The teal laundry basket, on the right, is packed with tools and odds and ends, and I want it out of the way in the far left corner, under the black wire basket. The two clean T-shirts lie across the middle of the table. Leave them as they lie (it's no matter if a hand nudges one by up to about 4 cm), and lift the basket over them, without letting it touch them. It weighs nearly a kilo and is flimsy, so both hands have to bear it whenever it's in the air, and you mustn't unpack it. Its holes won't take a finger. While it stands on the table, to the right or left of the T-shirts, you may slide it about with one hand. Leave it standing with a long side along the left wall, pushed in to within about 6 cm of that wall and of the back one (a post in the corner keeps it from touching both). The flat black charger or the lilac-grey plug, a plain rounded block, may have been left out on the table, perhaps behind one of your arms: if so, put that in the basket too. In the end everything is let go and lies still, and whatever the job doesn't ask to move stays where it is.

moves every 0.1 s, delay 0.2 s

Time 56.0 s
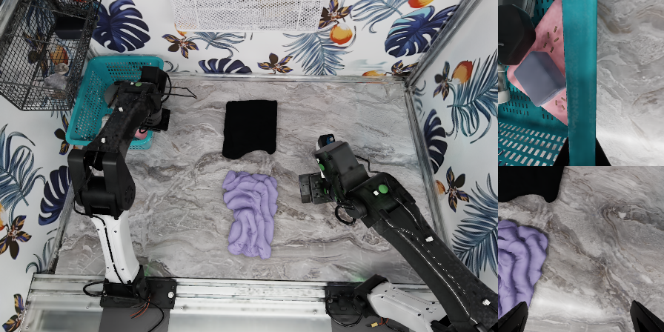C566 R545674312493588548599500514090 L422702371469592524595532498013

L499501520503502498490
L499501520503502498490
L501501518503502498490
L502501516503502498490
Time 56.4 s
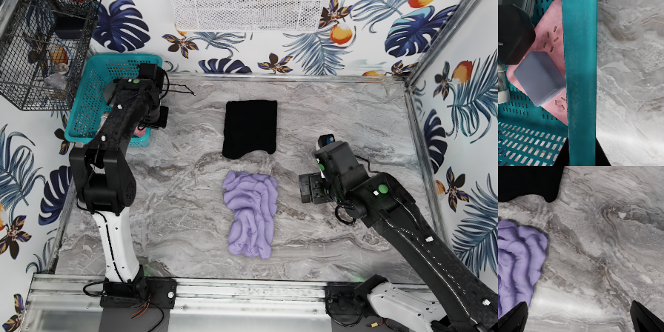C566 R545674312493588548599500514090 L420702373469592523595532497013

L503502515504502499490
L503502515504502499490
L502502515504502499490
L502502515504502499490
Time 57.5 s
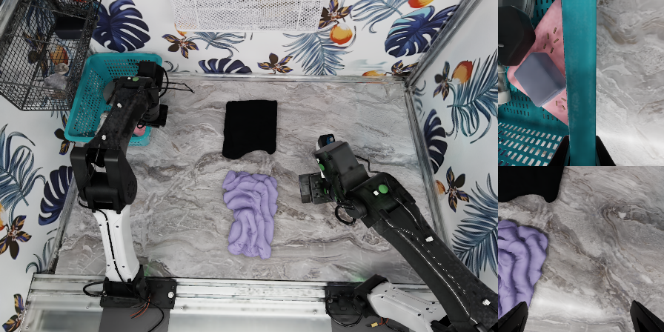C566 R545674312493588548599500514090 L420701375470592525595532497029

L505511498497500498500
L505509496497500498500
L507497493
L510484491
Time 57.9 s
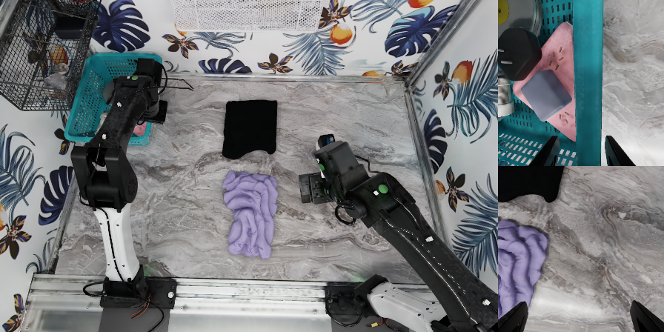C566 R545674312493588548599500514091 L420701379470591528595532498041

L514467486499500499509
L517451483500500499509
L521440480500499499510
L521434475500499499506
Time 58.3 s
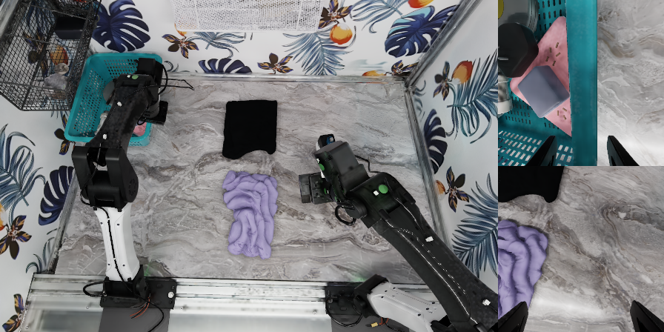C566 R545674312493588548599500514091 L421699378470592526595532496047

L519438466502498499511
L516448456502498498508
L512463446506498496513
L511469446514497493510
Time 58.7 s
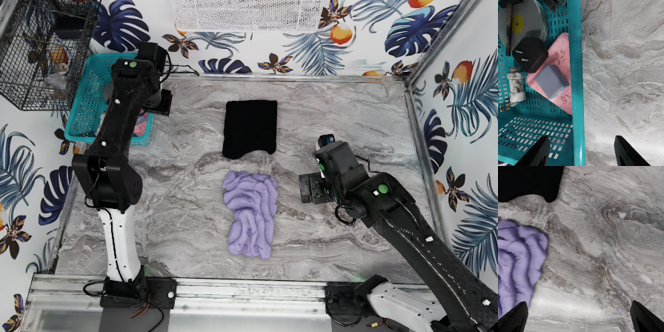C566 R545674312493588548599500514091 L427684374472591529595530496060

L508476462515497493506
L510477474521498491510
L512482480524498490510
L512490475520499491505
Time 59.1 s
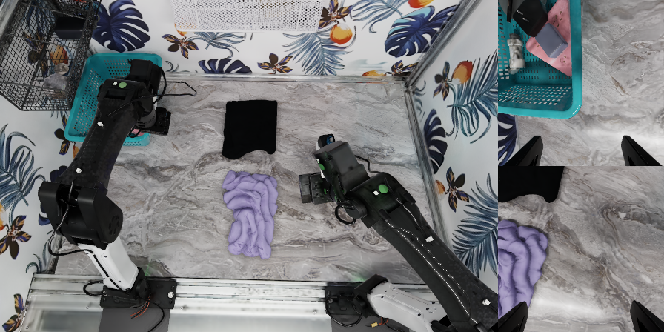C566 R545674312493588548599500514091 L428678356475591533596527498073

L512485479520499491509
L512480487520499491509
L510485486517499492505
L509487487514499493500
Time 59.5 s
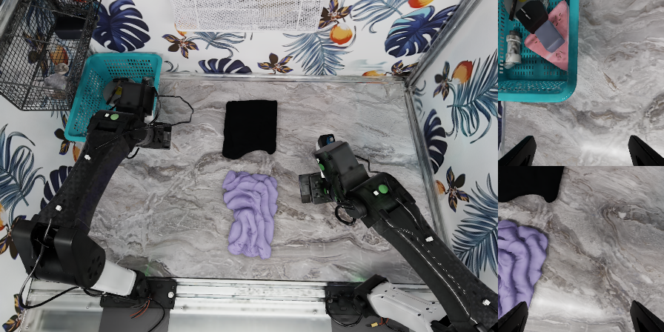C566 R545674312493588548599500514091 L430677347481587546598520502086

L508489489512499494500
L507490493510499495500
L506491493509499496500
L505491492509500496500
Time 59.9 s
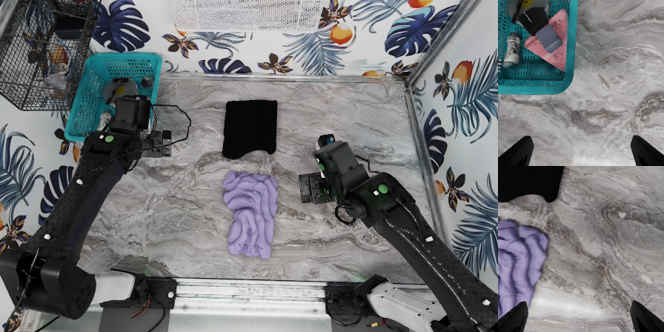C566 R545674312493588548599500514091 L431676342485583554599515504088

L505491490509500496500
L505490490509500495500
L506490492508500496500
L506491495507500496500
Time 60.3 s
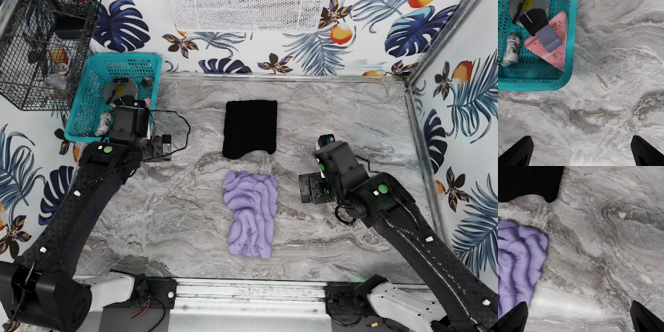C566 R545674312493588548599500514091 L431676340486581557599513505088

L505493497505500497500
L504493497504499497500
L503493497504499497500
L503493497504499498500
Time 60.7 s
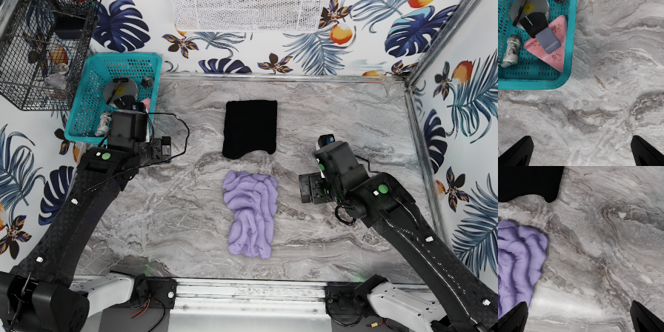C566 R545674312493588548599500514091 L432675339488579560599512505088

L503494497504500498500
L503494497503500498500
L502496499
L501498500
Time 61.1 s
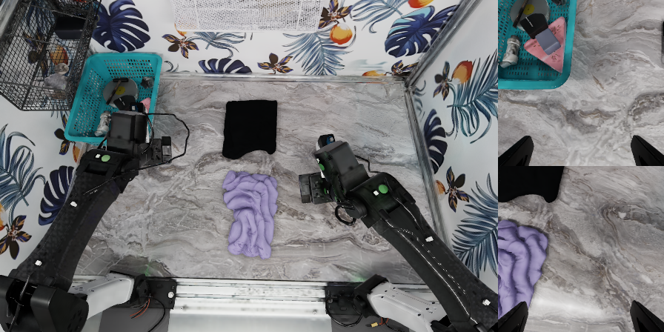C566 R545674312493588548599500514091 L432674338488578561599510506088

hold
hold
hold
hold
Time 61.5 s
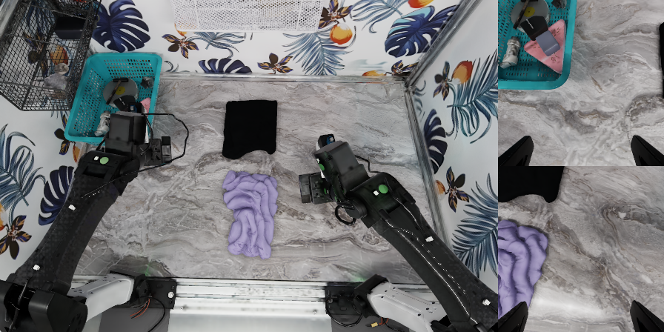C566 R545674312493588548599500514091 L433673338489577562599509506088

hold
hold
hold
hold
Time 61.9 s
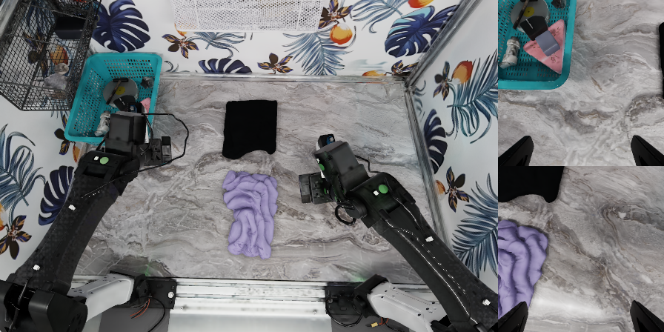C566 R545674312493588548599500514091 L433673338489577562599509506088

hold
hold
hold
hold
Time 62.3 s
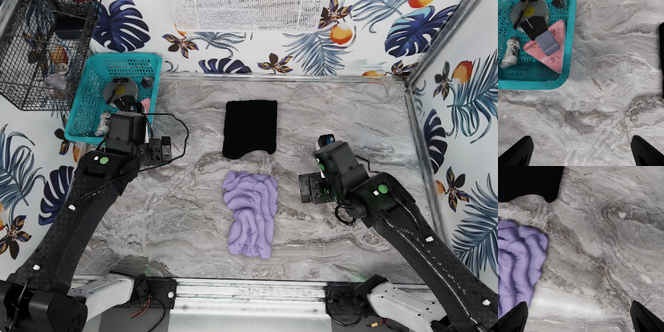C566 R545674312493588548599500514091 L433673338489577562599509506088

hold
hold
hold
hold
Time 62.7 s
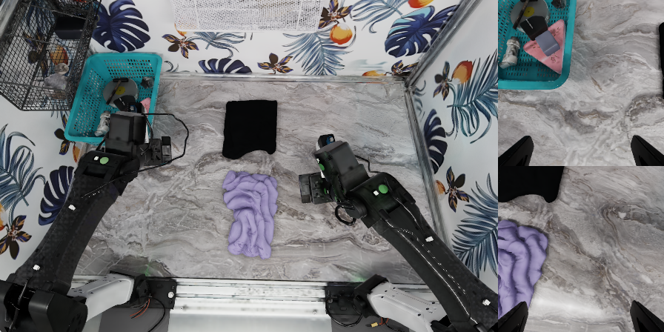C566 R545674312493588548599500514091 L433673338489577562599509506088

done
